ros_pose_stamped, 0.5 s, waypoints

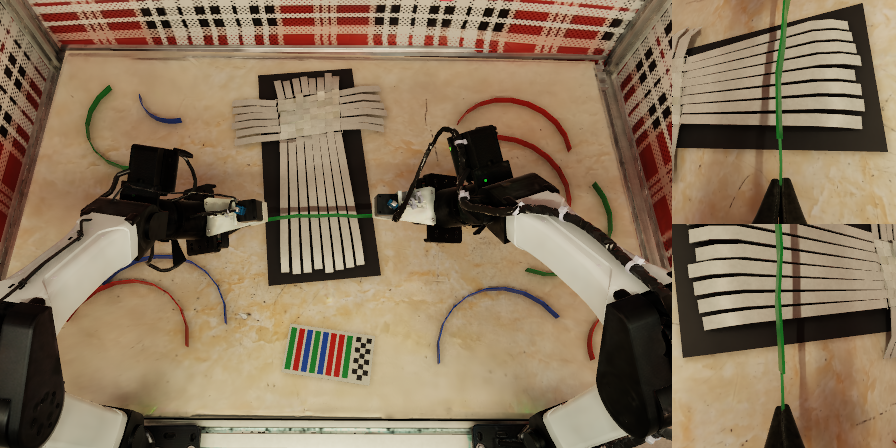R 352 -119 88, 27 50 -82, 95 0 31, 1. L 341 153 81, 29 -62 -73, -95 -9 -31, 1. Camera -2 8 859, 40 -1 -92, -1 -100 1
right_pose: {position: {x: 0.3522, y: -0.1185, z: 0.0875}, orientation: {x: -0.648, y: -0.702, z: -0.288, w: 0.072}}
right_gripper: {position: 0.0006}
left_pose: {position: {x: 0.3413, y: 0.1533, z: 0.0813}, orientation: {x: 0.651, y: -0.664, z: 0.347, w: 0.120}}
left_gripper: {position: 0.0007}

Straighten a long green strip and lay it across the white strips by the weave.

right_pose: {position: {x: 0.4151, y: -0.1082, z: 0.0787}, orientation: {x: -0.618, y: -0.710, z: -0.336, w: 0.029}}
right_gripper: {position: 0.0000}
left_pose: {position: {x: 0.4012, y: 0.1636, z: 0.0805}, orientation: {x: 0.628, y: -0.668, z: 0.393, w: 0.059}}
left_gripper: {position: 0.0000}
